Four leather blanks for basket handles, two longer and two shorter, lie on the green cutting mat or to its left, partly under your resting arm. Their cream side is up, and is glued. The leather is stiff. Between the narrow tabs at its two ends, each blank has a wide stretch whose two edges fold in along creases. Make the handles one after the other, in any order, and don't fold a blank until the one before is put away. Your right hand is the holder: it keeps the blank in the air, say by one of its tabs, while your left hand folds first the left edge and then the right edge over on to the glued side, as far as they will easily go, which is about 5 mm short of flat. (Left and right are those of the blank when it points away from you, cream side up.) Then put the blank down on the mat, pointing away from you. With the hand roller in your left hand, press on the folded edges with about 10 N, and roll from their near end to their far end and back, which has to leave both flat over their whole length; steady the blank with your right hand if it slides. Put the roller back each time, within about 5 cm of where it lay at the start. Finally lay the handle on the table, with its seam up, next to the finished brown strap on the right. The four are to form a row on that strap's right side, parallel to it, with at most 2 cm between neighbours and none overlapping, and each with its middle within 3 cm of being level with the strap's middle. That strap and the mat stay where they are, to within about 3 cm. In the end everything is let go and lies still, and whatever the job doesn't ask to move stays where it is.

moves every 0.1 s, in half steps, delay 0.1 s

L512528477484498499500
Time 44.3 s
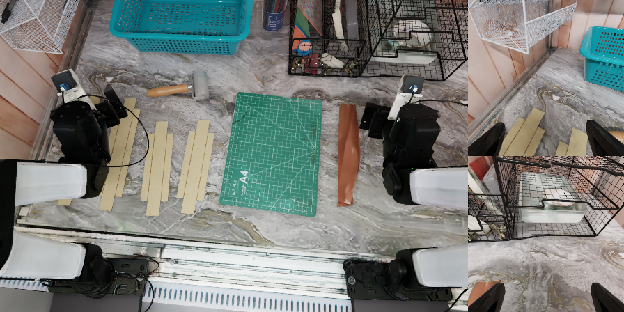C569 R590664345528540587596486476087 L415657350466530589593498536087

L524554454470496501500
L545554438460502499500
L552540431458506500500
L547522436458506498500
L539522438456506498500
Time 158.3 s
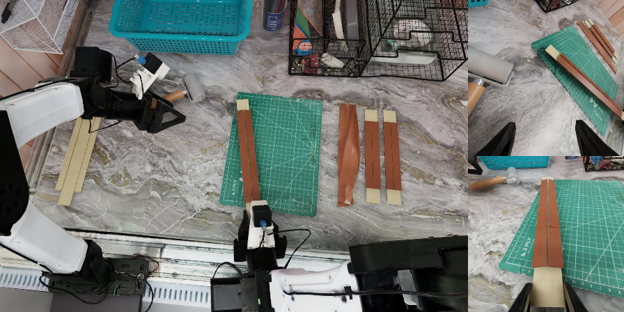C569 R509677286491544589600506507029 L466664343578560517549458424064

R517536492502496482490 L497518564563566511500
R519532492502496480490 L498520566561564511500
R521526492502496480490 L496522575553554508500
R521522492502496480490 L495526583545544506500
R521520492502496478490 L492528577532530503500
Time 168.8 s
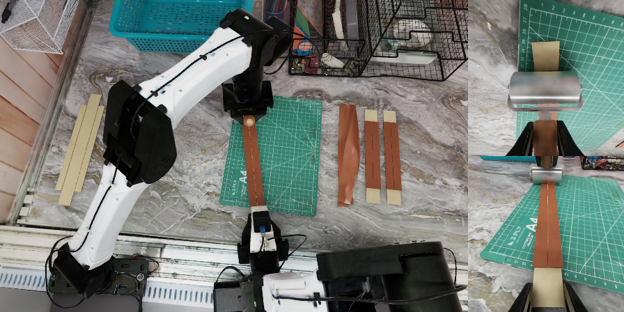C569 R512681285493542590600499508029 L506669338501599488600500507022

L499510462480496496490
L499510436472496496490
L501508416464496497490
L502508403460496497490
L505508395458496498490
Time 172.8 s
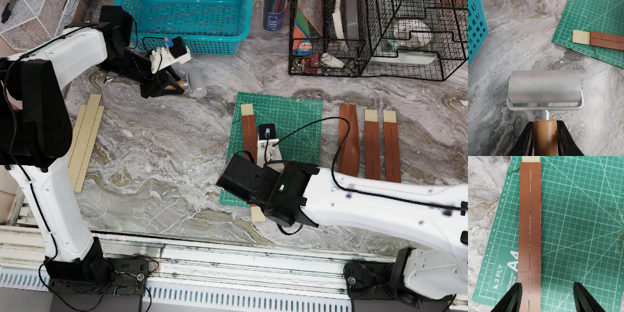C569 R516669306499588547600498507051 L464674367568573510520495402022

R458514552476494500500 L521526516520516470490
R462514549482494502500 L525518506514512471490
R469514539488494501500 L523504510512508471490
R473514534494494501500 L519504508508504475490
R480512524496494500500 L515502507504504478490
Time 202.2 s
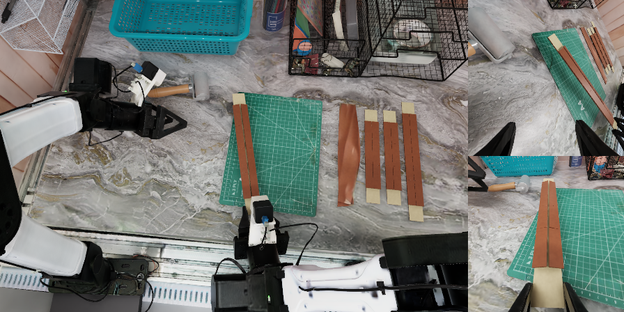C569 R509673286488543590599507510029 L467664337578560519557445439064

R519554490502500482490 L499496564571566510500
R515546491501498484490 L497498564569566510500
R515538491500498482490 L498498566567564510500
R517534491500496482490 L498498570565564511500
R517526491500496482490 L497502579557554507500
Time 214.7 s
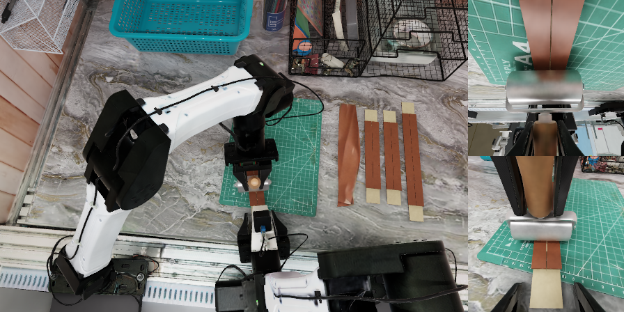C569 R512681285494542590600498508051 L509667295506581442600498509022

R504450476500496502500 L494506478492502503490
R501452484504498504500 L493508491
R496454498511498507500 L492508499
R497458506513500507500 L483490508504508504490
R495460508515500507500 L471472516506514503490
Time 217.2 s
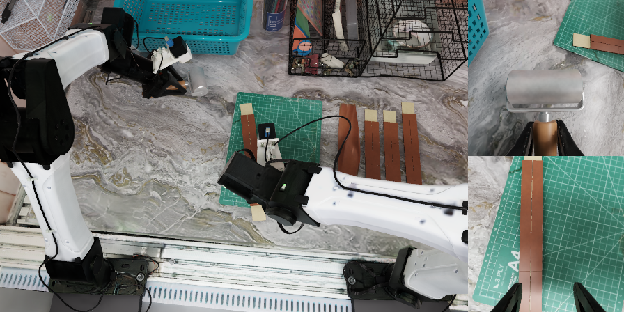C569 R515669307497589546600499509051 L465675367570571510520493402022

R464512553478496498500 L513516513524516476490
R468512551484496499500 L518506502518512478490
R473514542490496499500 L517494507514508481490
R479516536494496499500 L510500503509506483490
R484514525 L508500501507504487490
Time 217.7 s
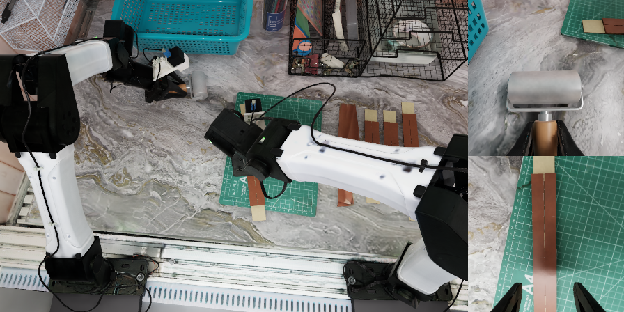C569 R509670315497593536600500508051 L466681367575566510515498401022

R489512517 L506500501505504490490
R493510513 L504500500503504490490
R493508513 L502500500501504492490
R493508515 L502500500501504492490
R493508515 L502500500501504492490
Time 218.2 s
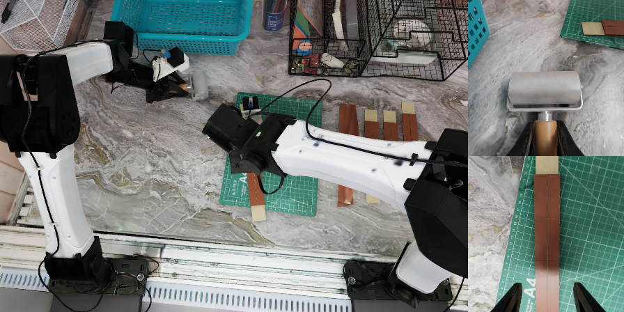C569 R509671316498594535600499509052 L467681367576564511515499401022

R493506513 L502500500501502494490
R493502511
R491498509
R493496509
R497498506
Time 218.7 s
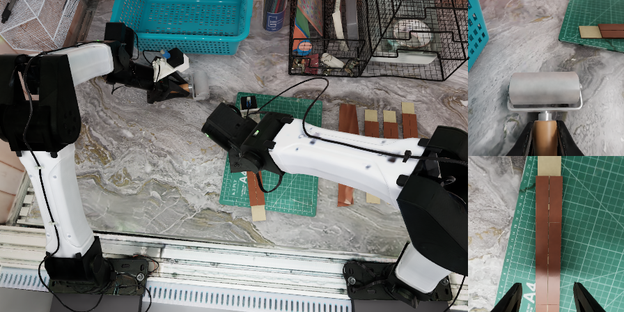C569 R508671317497593536600499510052 L467681367578562510513499401022

hold
hold
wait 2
L500500500500500502526
L500500500500500502526
L500500500500500502522
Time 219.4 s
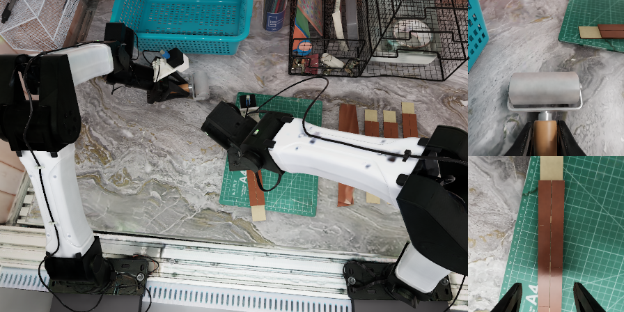C569 R508671318497593536600500510052 L467681367578561510513499401046

hold
hold
hold
R496514504502500502500 L497480490494500503540
R493526511504500504500 L496464480488500501540
R499542510 L492430481490500503521
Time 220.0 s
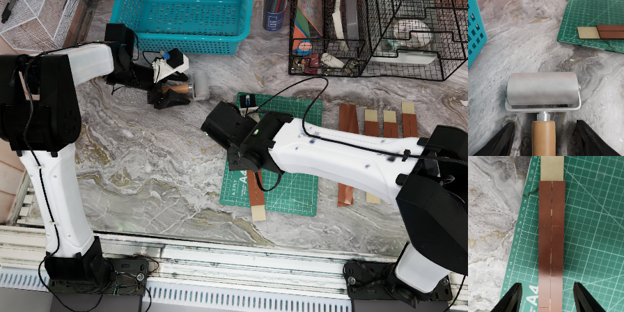C569 R507672319495593537600501510052 L468681366579561508512497401085

R508552505500502500500 L491400487494500503500
R510548501 L482372496502500504500
R506540499500500498500 L474354504512500501500
R504528498 L466370507514498501500
R506524496 L464396505512498501500
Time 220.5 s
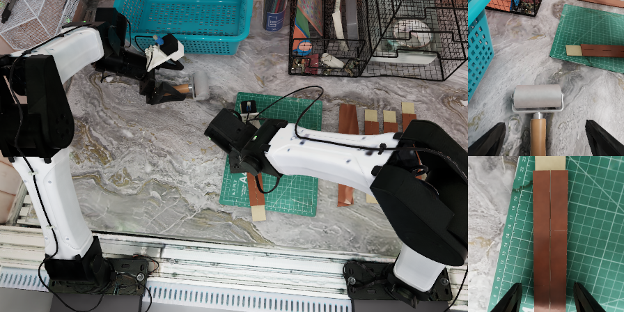C569 R508680319497593536600500509052 L465665365578562507512497401085

R506518496 L476432500506498501500
R506512496 L488454497
R506508496 L494464495
R506508496 L496464498506500501500
R506508496 L496462500508500501500
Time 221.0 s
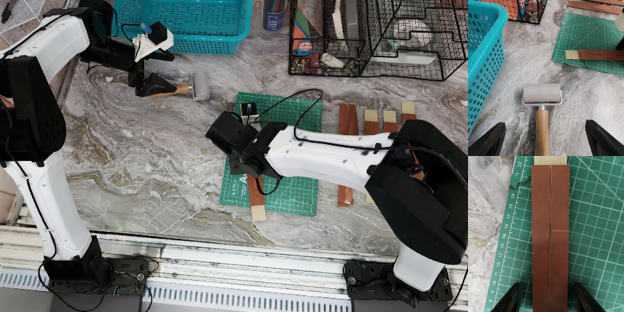C569 R508681319496593537600501509052 L463661365578562508513496401085

R506508496 L496462502508500501500
R506508496498500498460 L494466503508500501500
R506508496498500498460 L496474504506498501500
R505508494498500498467 L496488502
R507508493496500496468 L496500502
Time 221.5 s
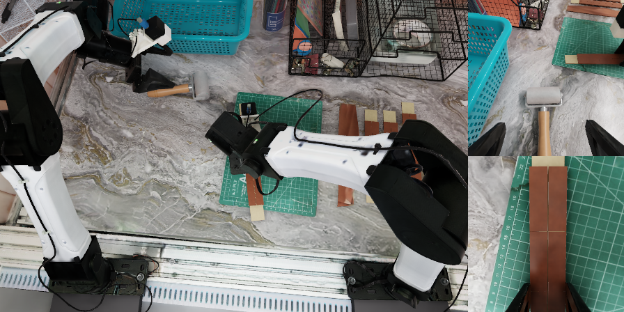C569 R508681320496592538600501509033 L463655365578562510512500401085

R507508493496500496468 L496506500
R507508493496500496468 L498506500
R511506489496500494490 L500506500
R515504487493500493490 L500506500
R517494485493500493490 L502506500
R519486484491500491490 L502506500
R511464489496500494490 L502506500
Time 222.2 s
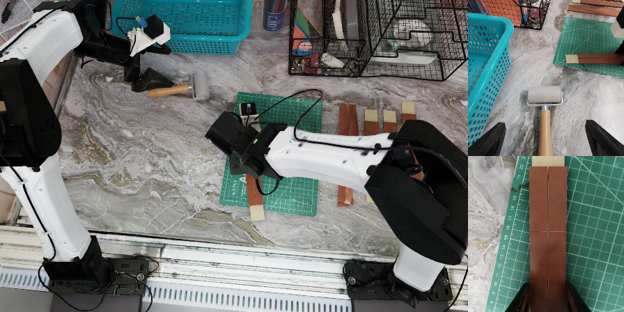C569 R508681319496593538600501509033 L462655366578562511513500401085

R504444496498500498490 L502506500
R500446498 L502506498
R496450500 L500506498
R492456503503500506490 L500506498
R488456505503500508490 L502506498
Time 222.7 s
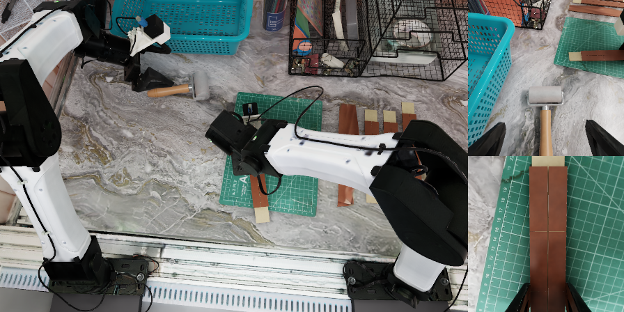C569 R511680318501594535599496509033 L462655366578562511514501401085

R486458505505500508490 L502504498
R487458507505500508490 L500504498
R485462507505500510490
R489472507505502508490
R492488503
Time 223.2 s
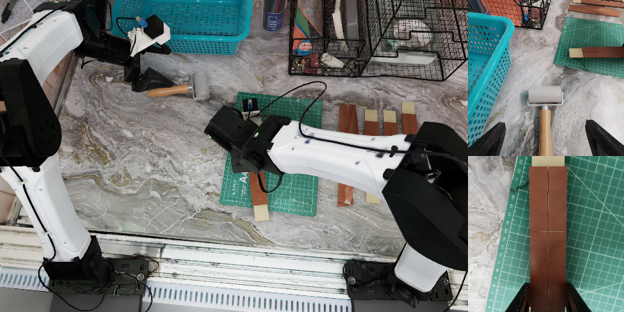C569 R509675319498593537600499509033 L462656366578562511514500401085

hold
R500504500
R500504500
R500504500
R498504500
R500504500
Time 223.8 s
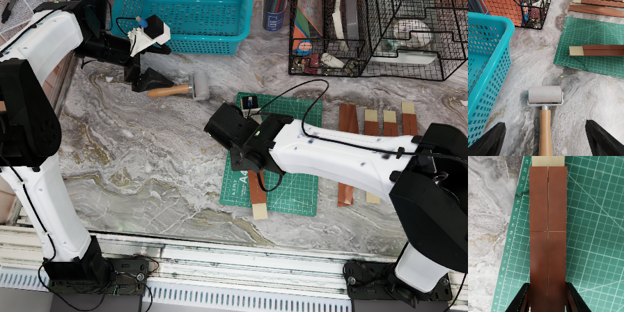C569 R509674319498593537600499509033 L462656366578562511514500401085

R500504500
R500504500
R500504500
R500504500
R500504500
R500504500
R500504500
R500504500
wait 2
R500504500
hold
R500504500
R518492498498496498490
R536482497496494496490
R564466495498494498490
R588450497
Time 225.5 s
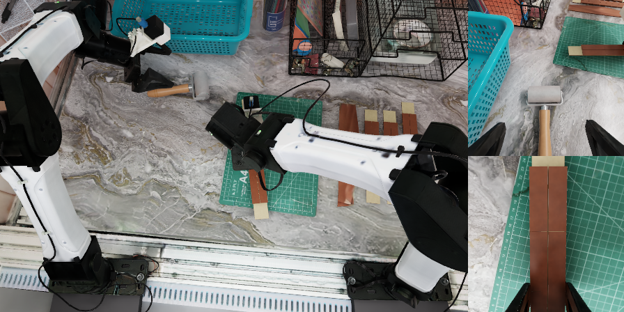C569 R512675319498594535600499509033 L462656366578562510514500401085

R612446494502496502490
R624454493502498502490
R633474487
R633486487498496498490
R627490487498494500490
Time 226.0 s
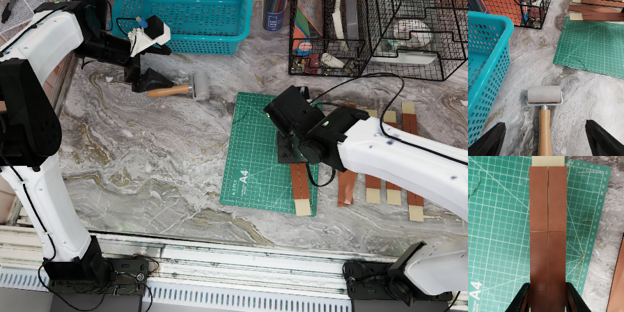C569 R539668319500593536600499503033 L462656366578562510514500401085

R626492489500492500490
R622492490502492502490
R618490492502490502490
R616490494504490502490
R616490496504490502490
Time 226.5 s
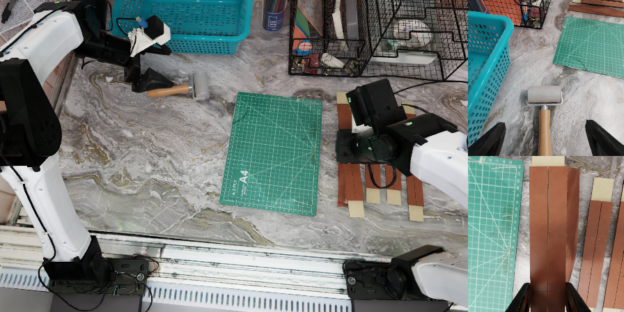C569 R568667319502594535600500495033 L462656366578562510514500401085

R616494494504490502490
R616494496506488501490
R617492502508488499490
R617488510512488499490
R620496518514490497490
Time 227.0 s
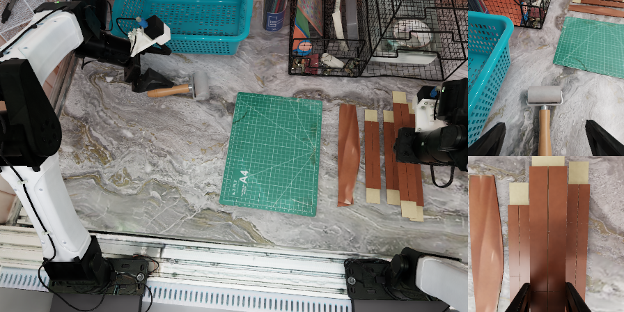C569 R597667317505593535599499487033 L462656366578562510514500401085

R625500530516494495490
R595522528514492495490
R562542523512490497490
R523548516508488499490
R499550508506488501490
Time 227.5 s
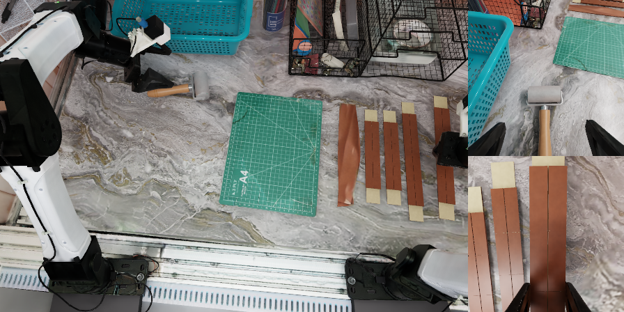C569 R616675318508593536598499483033 L462656366578562510514500401085

R488538503504490502490
R488528501504492502490
R492512505504492502490
R492504505504494502490
R492500505504494502490
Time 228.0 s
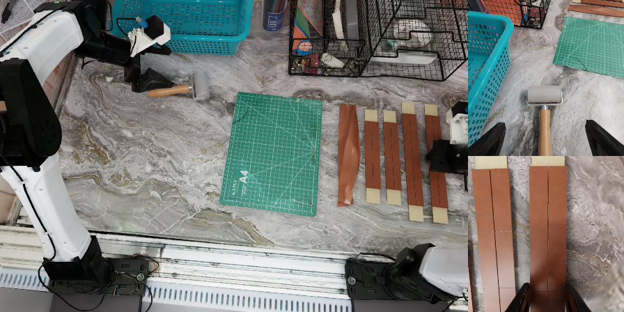C569 R616681317506594535599499485033 L462656366578562510513500401085

R492500505504494502490
R490500503504494504490
R490500501504494504490
R490502499502496504490
R494500499
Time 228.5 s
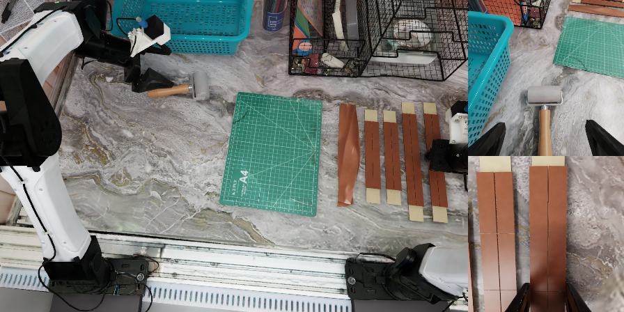C569 R615681318505593536599500487033 L462656366578562510513500401086

hold
hold
hold
hold
hold
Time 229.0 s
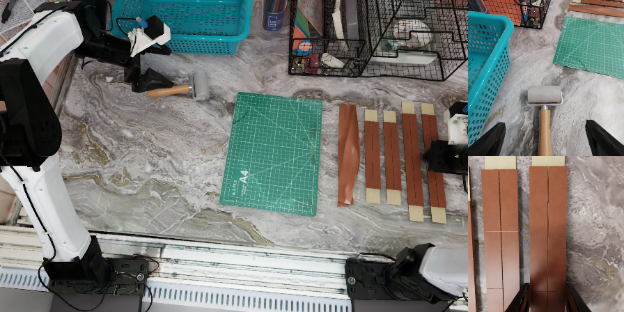C569 R614681318504593536599501487033 L462656366578562510513500401086

R500498500500500498514
R500498500500500498508
R500498500500500498507
hold
hold
hold
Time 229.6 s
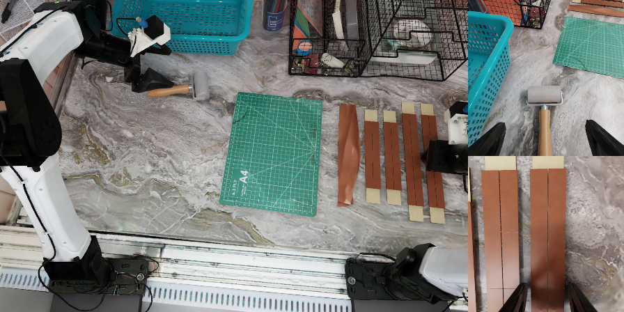C569 R614681318504593537599501487041 L462656366578562510513500401086

hold
R504492500498500500500
R506484503496500502500
R500474496492500505500
R495464492490500505500
R493448489490500505500
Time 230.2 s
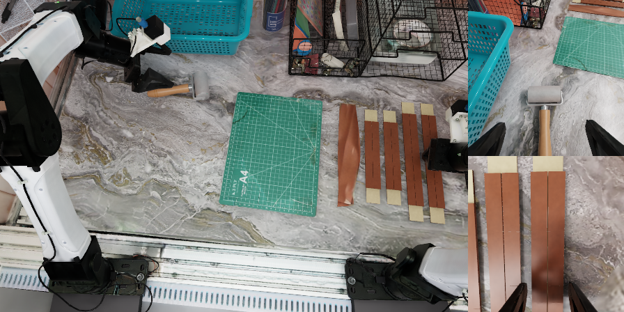C569 R615679318503593535599501487041 L462656366578562510513500401086

R491438485490500505500
R497422492494500503500
R500412496
R502416498498500500500
R502422498
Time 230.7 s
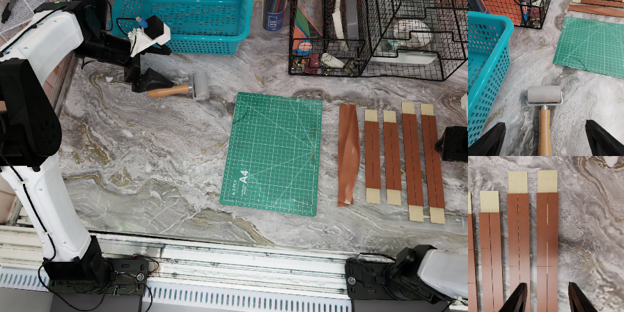C569 R615663319504593537599501487041 L462656366578562510513500401086

R500440498498500500500
R502448500498500500500
R500468498498500500540
R500480498498500500540
R500490496498500500528
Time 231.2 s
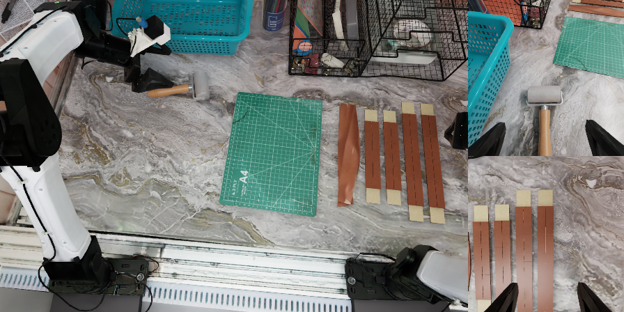C569 R616655320505593538599500487080 L462656366578562510513500401086

R502490498498500500507
R502490500
R502490502
R502492502
R502494502
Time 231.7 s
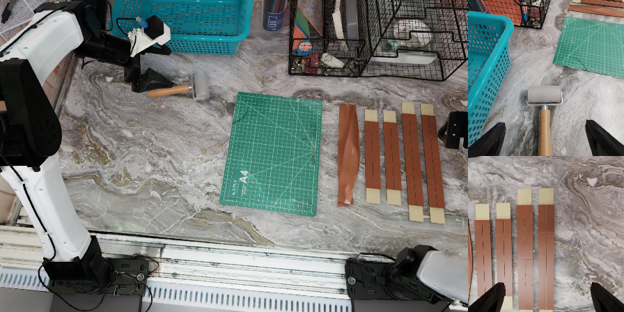C569 R616654319504593537599500487086 L462656366578562510513500401086

hold
hold
hold
hold
hold
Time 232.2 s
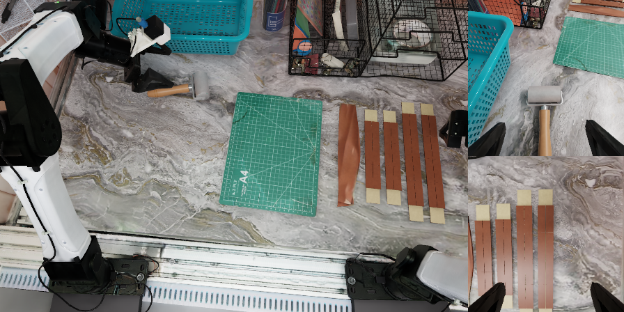C569 R616653319505593537599500487086 L462656366578562510513500401086

hold
hold
hold
hold
hold
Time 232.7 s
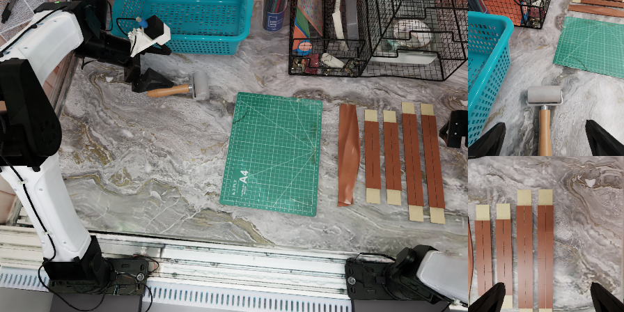C569 R616653319505593537599500487086 L462656366578562510513500401086

hold
hold
hold
hold
hold
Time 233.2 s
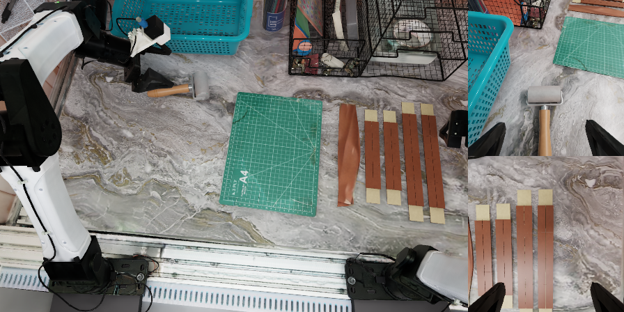C569 R616653319505593537599500487086 L462656366578562510513500401086

done
